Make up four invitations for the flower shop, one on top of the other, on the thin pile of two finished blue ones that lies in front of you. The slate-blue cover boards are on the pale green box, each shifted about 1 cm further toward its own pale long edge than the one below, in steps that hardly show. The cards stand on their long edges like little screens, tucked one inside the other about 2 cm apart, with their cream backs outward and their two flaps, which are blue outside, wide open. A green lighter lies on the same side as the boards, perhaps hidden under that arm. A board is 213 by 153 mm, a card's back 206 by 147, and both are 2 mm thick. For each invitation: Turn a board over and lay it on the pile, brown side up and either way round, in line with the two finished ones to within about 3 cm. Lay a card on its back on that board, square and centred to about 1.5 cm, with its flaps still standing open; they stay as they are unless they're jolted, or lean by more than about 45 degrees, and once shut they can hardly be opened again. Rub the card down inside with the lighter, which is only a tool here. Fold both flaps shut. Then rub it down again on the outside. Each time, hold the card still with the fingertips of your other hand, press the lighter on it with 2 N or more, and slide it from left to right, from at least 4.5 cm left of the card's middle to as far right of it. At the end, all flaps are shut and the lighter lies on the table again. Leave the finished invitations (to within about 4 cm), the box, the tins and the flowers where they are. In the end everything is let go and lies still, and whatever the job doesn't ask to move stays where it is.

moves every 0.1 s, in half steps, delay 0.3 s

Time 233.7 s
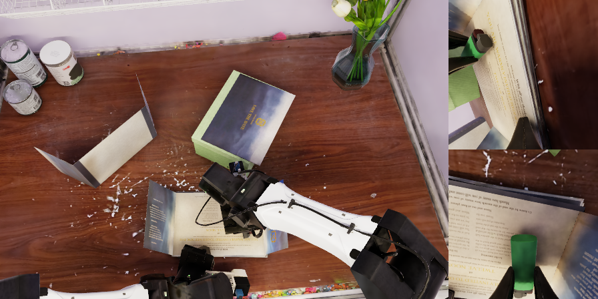C564 R505708304499599512598499519023 L482710289520570569478572434000

R526488504505500490490 L479518479489504513500
R518488505504500492490 L487512481491504510500
R518488505504500492490 L489514483491504510500
R516488507504500494490 L495510486492506506500
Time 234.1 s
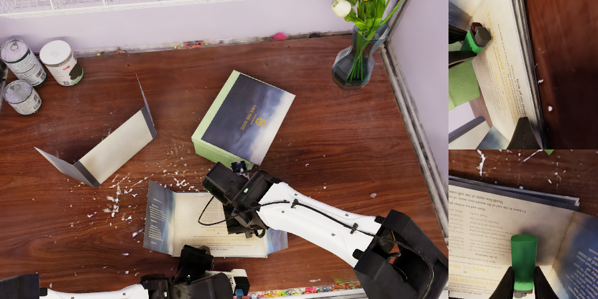C564 R506708304499599512598498519023 L482710289520570569479572434000

R514488509504500496490 L501508486494506504500
R512486509504500496490 L507504488494506502500
R510486509 L513502489494506500500
R506486508506500498490 L517500491496506496500
R503486510 L523496491496506494500
R503488510 L525496491496506494500
R503486510 L522496493496506494500
R503488510 L522496493496506494500
R503488510 L523496491496506494500
R503488510 L523496491496506494500
R500500500500500500490 L500500500500500500500
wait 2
L504500496
L506500496
L506500496
L504500496
L506500496
L506500496
L506500496
L504500496
L504500496
L526480504503500486500
L548458509508500474500
L546430507508504470500
L544402505510510469500
L528380506508508470500
L512370509506504472500
L495376512503500478500
L485382511501496482500
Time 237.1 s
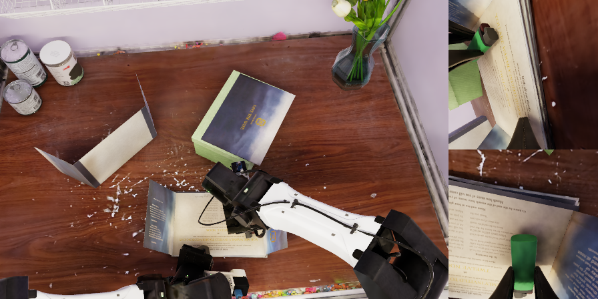C564 R506708304499599512598498519023 L482706289523569569480573435000

L477386511501496486500
L471388510499494486500
L486406507501496486500
L475414509501496486500
